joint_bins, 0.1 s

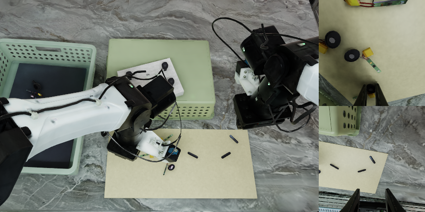R joints 17 88 67 -69 1 7, 249 -231 117, -1 0 -100, 16 -99 0, 39. L joints -50 114 75 -51 0 64, 228 33 20, 0 0 -100, -91 41 0, 13. Camera 4 9 712, 43 -6 -90, -3 -100 6

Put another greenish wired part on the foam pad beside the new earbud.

128 128 128 128 128 128 108 129 122 136 115 128 120 21
